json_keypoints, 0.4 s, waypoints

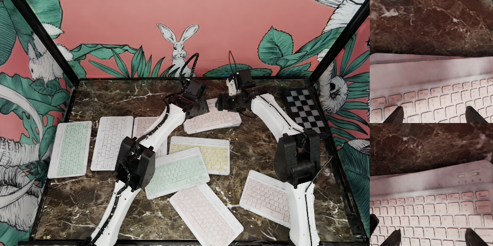R 556 -121 61, 38 33 -86, 8 -94 -32, 66. L 549 -5 48, 49 -22 -84, 15 -93 33, 66. Camera 38 31 865, 48 2 -88, 0 -100 -2
{"right": {"points": [510.1, -160.2, 164.6, 552.5, -80.2, 74.8, 559.3, -161.4, 47.0]}, "left": {"points": [490.6, 21.4, 149.6, 555.7, -45.2, 62.7, 543.2, 34.8, 34.3]}}

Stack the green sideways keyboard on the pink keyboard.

{"right": {"points": [475.3, -149.0, 182.8, 520.4, -68.6, 94.8, 527.5, -149.0, 66.5]}, "left": {"points": [448.9, 50.4, 170.9, 514.8, -17.1, 85.2, 502.4, 62.4, 55.8]}}
